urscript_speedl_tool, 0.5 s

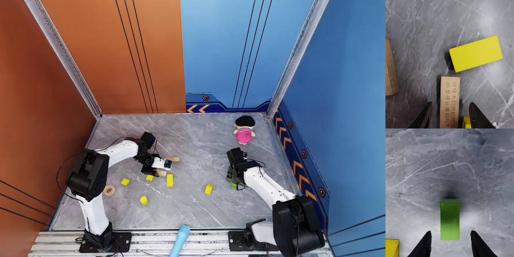R 204 833 385, 11 94 32, 95 0 -32, 52. L -191 867 443, 34 94 -5, -20 2 -98, 48. Camera 899, -1 76 65, 100 1 0

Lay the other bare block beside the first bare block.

speedl(in_tool([0.000, 0.002, 0.001, -0.01, 0.00, 0.00]), a=5) # right
rq_move(109) # right
speedl(in_tool([0.000, 0.001, 0.000, 0.02, 0.00, 0.00]), a=5) # left
rq_move(211) # left
